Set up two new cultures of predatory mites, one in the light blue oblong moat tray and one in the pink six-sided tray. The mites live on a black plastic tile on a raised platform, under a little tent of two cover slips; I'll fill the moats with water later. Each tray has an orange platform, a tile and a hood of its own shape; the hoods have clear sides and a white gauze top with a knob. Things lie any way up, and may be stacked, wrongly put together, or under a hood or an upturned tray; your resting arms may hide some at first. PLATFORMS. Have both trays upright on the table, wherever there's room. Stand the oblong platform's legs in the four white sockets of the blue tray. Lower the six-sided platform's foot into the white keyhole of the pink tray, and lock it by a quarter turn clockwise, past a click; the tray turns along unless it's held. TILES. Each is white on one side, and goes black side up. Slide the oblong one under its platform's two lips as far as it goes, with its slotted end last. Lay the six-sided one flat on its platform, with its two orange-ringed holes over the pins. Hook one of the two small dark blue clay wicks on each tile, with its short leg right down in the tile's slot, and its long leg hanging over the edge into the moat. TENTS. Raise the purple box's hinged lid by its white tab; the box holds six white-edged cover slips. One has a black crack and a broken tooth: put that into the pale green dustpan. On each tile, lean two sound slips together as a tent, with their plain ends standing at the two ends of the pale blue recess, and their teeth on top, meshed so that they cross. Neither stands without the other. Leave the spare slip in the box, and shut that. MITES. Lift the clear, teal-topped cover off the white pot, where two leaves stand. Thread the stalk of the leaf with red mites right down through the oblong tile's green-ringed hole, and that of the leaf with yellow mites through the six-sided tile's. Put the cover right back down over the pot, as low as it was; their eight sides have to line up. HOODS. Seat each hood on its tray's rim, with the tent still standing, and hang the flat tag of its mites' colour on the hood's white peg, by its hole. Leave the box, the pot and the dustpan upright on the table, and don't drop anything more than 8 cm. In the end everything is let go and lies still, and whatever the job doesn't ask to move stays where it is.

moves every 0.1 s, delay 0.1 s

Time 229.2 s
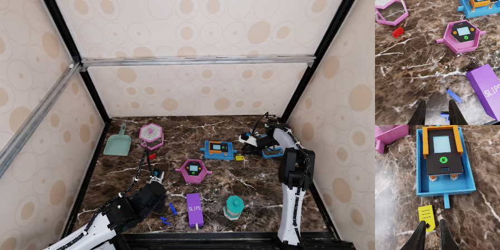C548 R574717390430570513516497599018 L471696330522572565596496472027

R508478498506506497500 L507511489503482503500
R508477492505507497500 L518510482504484502500
R507477497506506497500 L510504490504485501500
R507478499506506497500 L510501493506484500500
R507480498505506497500 L512500491507484500500
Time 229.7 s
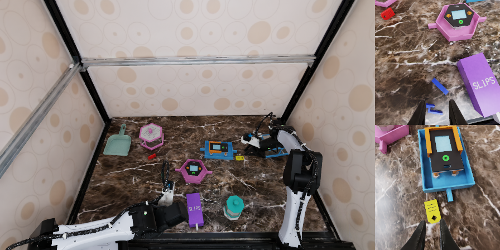C548 R576714387433571519521494598018 L479703322513575565598498482027

R507482495504506497500 L521503485507486501500
R506482497504505498500 L511502491506488502500
R506481498505505498500 L509503492507487501500
R506481497505505497500 L511503491507488502500
R507482494505506497500 L520507485507489503500
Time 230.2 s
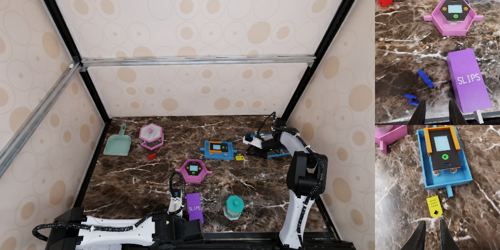C548 R577712385435573523525492596018 L489706314508574567600495492027

R508479493505506497500 L522511484507489503500
R509478493506507497500 L520512485507488503500
R509478493506507497500 L519512486508488503500
R509478492506508496500 L518515486508489504500
R509478493506508496500 L516517487508490504500
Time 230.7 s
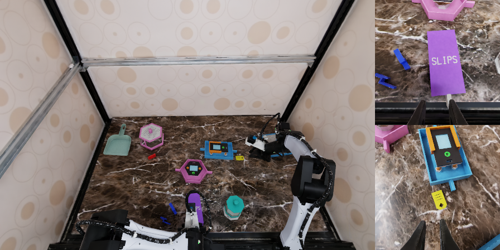C548 R579708380439574528531489595018 L503714304503574567600493502027

R509479494506508496500 L511515490508492505500
R510480494506508496500 L501507497508494506500
R510481493506508496500 L492499503508496506500
R511480491506508496500 L487494507507498507500
R512477490506509496500 L487494507507499508500
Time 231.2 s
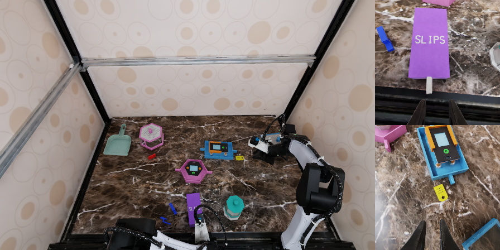C548 R581704375444575535537485592018 L511720298500573568599490510027

R513476489507510496500 L487494507507500509500
R513475488507511495500 L487494507507500509500
R513477489507510495500 L488495507506500509500
R512478491507510496500 L490497505505501507500
R512481492506509496500 L493498503503501505500
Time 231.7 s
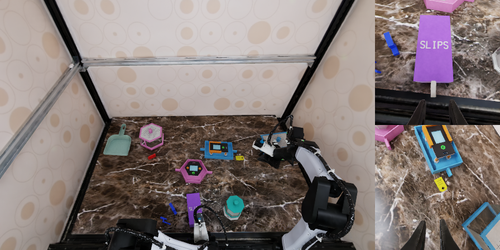C548 R584698368453576545546478586018 L508719300496570571599494511027

R512482491506509496500 L495499501502501503500
R513480489506510495500 L497500500
R514478487507511495500
R514477488507511495500
R514478489507510495500
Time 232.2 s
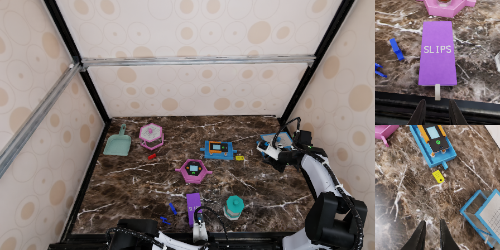C548 R587693363460576551552473581018 L507718301495568573599496510027

R513481490506510496500
R512484490506509496500
R511485490505509496500
R510485492505508497500
R509486493505507497500
